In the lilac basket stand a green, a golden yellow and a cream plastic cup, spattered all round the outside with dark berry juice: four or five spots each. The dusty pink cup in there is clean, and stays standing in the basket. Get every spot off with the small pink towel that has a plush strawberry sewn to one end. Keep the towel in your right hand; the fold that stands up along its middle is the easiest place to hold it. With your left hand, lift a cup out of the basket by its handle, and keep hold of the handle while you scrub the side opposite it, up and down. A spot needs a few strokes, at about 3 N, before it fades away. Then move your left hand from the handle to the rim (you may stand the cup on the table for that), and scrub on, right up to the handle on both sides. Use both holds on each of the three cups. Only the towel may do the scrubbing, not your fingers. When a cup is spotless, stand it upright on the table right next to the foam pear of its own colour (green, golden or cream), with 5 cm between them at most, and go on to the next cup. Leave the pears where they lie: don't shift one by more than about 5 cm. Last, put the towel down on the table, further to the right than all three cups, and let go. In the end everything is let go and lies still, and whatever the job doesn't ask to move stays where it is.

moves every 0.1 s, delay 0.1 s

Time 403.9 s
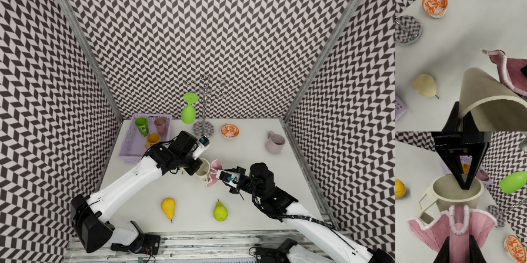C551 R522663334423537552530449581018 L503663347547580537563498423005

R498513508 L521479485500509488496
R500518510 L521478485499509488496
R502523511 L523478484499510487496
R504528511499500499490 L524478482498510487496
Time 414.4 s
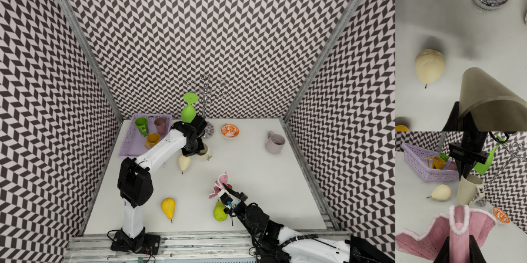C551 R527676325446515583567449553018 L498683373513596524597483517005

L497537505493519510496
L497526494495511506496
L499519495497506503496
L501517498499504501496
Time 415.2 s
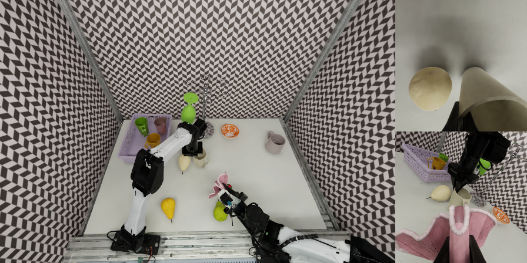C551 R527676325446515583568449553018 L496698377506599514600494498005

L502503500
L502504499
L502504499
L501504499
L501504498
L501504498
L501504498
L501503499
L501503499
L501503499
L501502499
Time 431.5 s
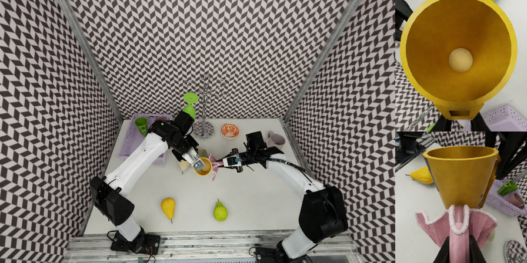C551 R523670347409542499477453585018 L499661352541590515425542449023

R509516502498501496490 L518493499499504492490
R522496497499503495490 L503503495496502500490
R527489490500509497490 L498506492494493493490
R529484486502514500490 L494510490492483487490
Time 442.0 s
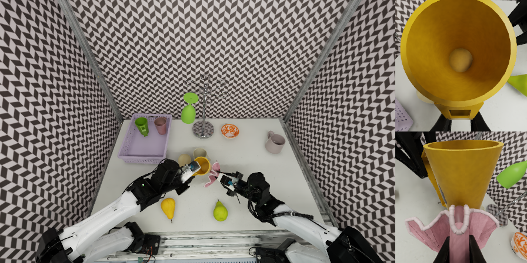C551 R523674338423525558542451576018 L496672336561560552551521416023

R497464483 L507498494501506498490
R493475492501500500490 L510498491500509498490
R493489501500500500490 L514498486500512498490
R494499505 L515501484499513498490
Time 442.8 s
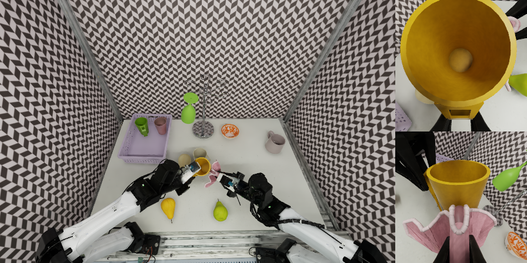C551 R522668335424525560543450575018 L496673336561561551550521416023

R502515510 L523494478498518494490
R504518512 L525492477498518493490
R505520512 L526491476497519492490
R506506500500502497490 L517492486499512495490
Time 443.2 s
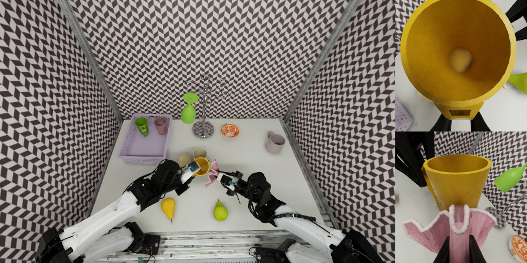C551 R522672338422523558542450576018 L495673336559561552551521417023

R506490488499503496490 L508493496501506497490
R502475483500503497490 L509493495501507497490
R498467482501502498490 L508494495501506498490
R494478493500501499490 L511494491501509497490
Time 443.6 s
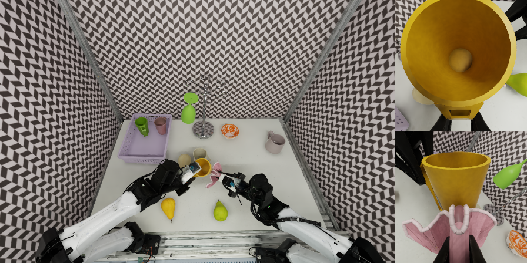C551 R523670335423524560543450575018 L497673335562561549549519415023

R494491501500500499490 L515494487501512497490
R496500506 L516495485500513497490
R496503508501499501490 L518495483500514496490
R498507510 L519494483499515495490
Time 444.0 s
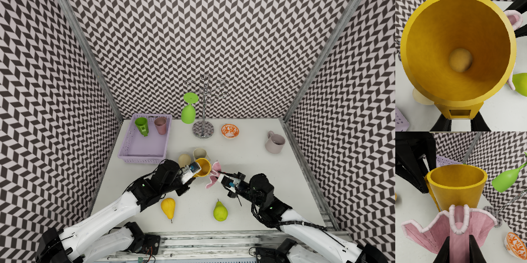C551 R522667334424524560543449575018 L497673335562561550549520415023

R500511511 L521493482499516494490
R502515511 L523492479498517494490
R504518511 L525492478498518493490
R506521512 L526490477498519492490
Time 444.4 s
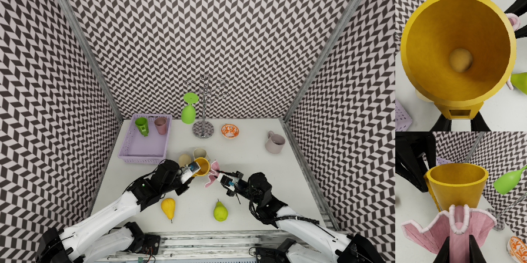C551 R521669336421521558542449576018 L495674336559562552551521417023

R508525513500502497490 L528488476498520491490
R516516500497504495490 L518489487501512494490
R522502485496505494490 L507490498503505497490
R526492478498504496490 L507491498502500496490
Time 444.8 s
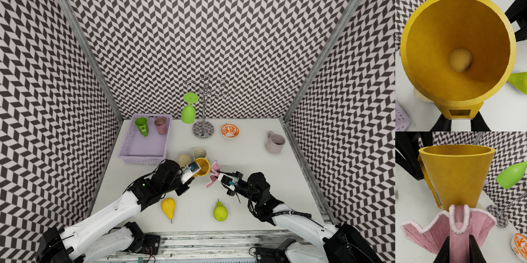C551 R523675338422524558542451576018 L496674335561562550550519416023

R528492477499503497490 L504493499500495495490
R520507485497501496490 L503494499500495496490
R510517491495500495490 L501497501500495497490
R502516494495498495490 L499499503500496499490
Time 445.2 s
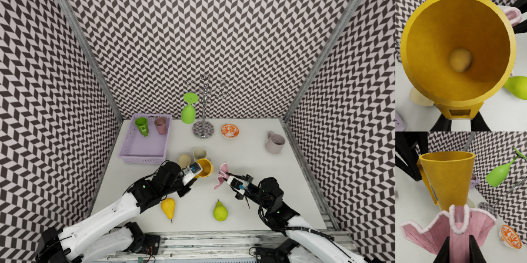C551 R531669333425522562546449573018 L498672333563559550551517416023

R501511495497498497490 L499501503
R500508496498498497490 L499501503
R500506496 L499501503
R500504497 L499501502
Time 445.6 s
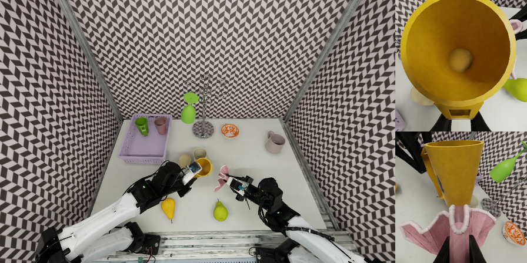C551 R531672332425526561544451575018 L498672334562559551553517417023

R500502498
hold
hold
hold
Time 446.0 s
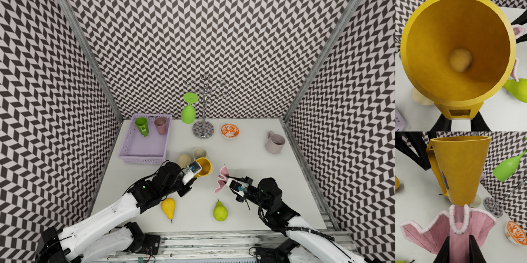C551 R531673332425528560542451576018 L498672334562559552553517417023

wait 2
R510496501497495496490 L498508497495493502490
R520493503494490492490 L497516493490486505490
R524489503492486490490 L495527488482476508490
R517486499492482490490 L491535486476469511490
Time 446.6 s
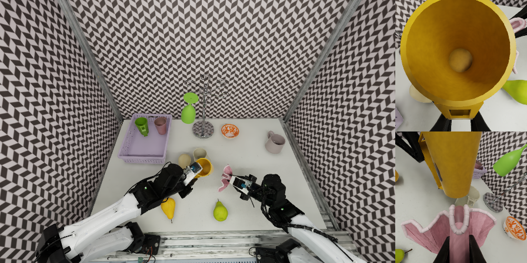C551 R537672334426533558539451578018 L499674333558562553558514420023

R504498491492483492490 L489534489473462512490
R497508487492487495490 L487531492473459512490
R494510486494492497490 L487536493475460512490
R495504492496495499490 L486541493478464512490
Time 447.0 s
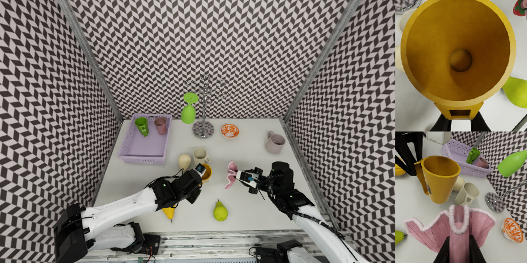C551 R541670335423541549527452583018 L500686329535581547579501439023

R496500496498496500490 L485539493485474510490
R496498497499497500490 L487533495491483507490
R496496499 L490521497497491504490
R497496501 L491519498499495504490
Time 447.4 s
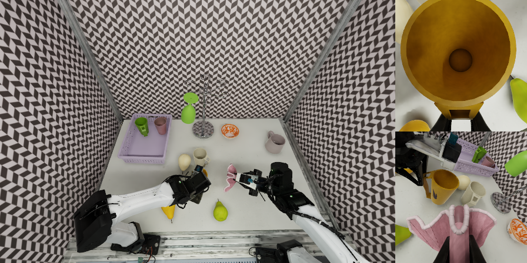C551 R541671333422543545524454585018 L499697328519590540592498460023

R497497501 L492518498499497505490
L493516499500499505490
L493512499500499505490
L493509499500500505490
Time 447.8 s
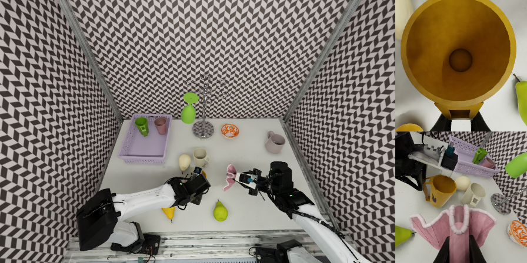C551 R540670333421543545524454586018 L498702328519590540593497463023

L493506499500500505490
L492506498500500505490
L490506498500500506490
L490506497499500506490
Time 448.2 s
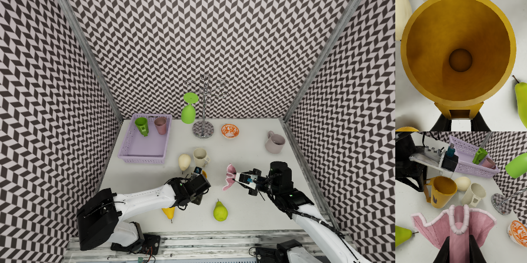C551 R540670333421543545523454586018 L499702328520589540593497463023

L491505498499500506490
L492504497499500505490
L494503498499500504490
L497501499
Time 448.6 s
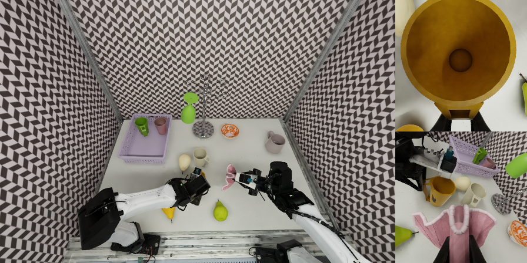C551 R540670333421543544523454586018 L497703328516590540593500463023

hold
hold
hold
L500499500500500500521
L500499500500500500521
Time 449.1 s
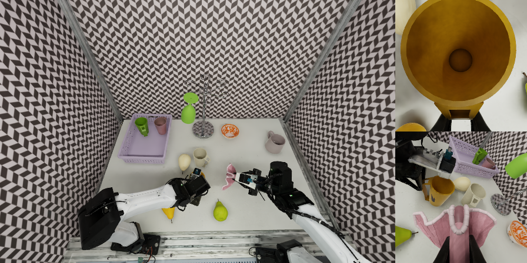C551 R540670333421543545523454586018 L496704328515591540593501463024

L500499500500500500518
hold
L502499500
L502499500
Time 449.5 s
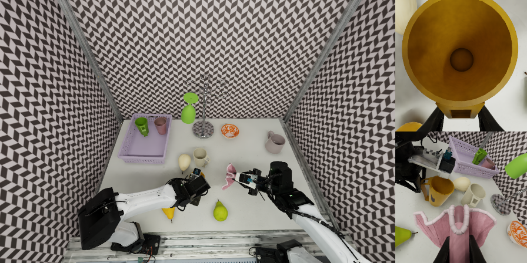C551 R540670333421542545523454585018 L496704328514591540593502463042

L501483497
L500467495
L500451498499507500500
L497441502497512501500
L496459511494524504500
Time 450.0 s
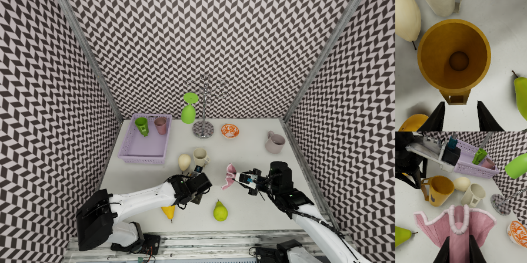C551 R540670333421543545523454585018 L498694328516590540592502460042

L495481518490533508500
L495501521488541511500
L502508520486547511500
L507506520486550509500
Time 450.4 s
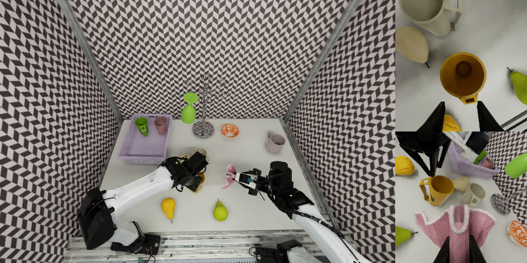C551 R540670333421543545524454585018 L497686337518594529579504439042

L508502520487551507500
L507500518488549505500
L505501514488546505500
L502501507488538504500
